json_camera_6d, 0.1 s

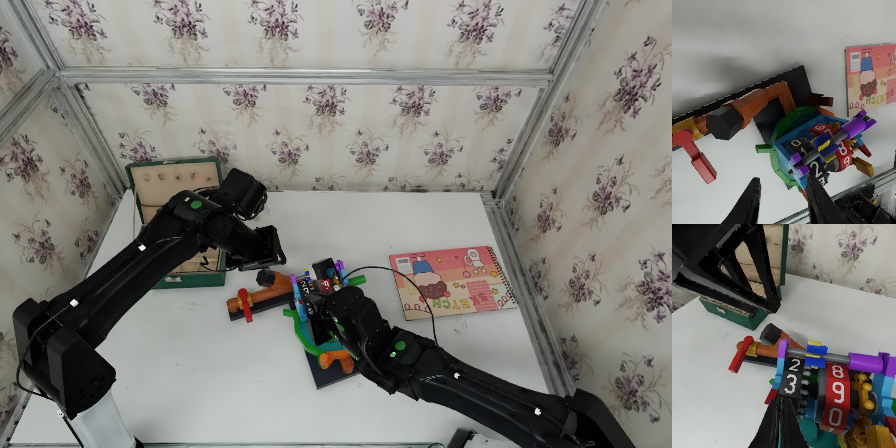R -46 144 759, -55 -26 79, 82 -33 46, 0. L -127 75 794, 37 39 85, 93 -22 -30, 33. Camera 867, 2 -65 -76
{"right": {"position": [-0.046, 0.144, 0.759], "rotation": [-0.144, -0.904, -0.401, 0.823, -0.335, 0.459], "gripper": 0.000}, "left": {"position": [-0.127, 0.075, 0.794], "rotation": [-0.072, -0.896, 0.439, 0.927, -0.223, -0.302], "gripper": 0.033}}

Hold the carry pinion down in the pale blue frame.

{"right": {"position": [-0.046, 0.144, 0.759], "rotation": [-0.144, -0.904, -0.402, 0.823, -0.335, 0.459], "gripper": 0.000}, "left": {"position": [-0.119, 0.068, 0.791], "rotation": [0.106, -0.885, 0.454, 0.878, -0.131, -0.460], "gripper": 0.032}}
